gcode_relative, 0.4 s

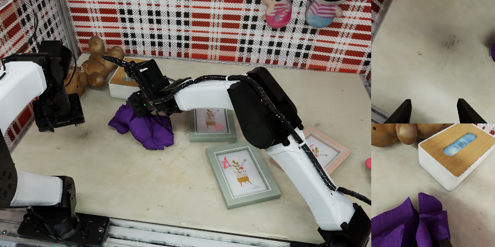R 394 220 79, 60 52 -60, 71 -70 10, 13. L 209 364 135, 29 22 -93, 49 -87 -5, 52. Camera -307 -22 694, 71 10 -70, 14 -99 0

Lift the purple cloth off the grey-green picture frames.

T1 G91 G1 X2.7 Y1.7 Z-7.8 A0.0 B0.0 C0.0 S0.0
T2 G91 G1 X-4.5 Y10.9 Z2.7 A0.1 B-0.2 C0.5 S53.0
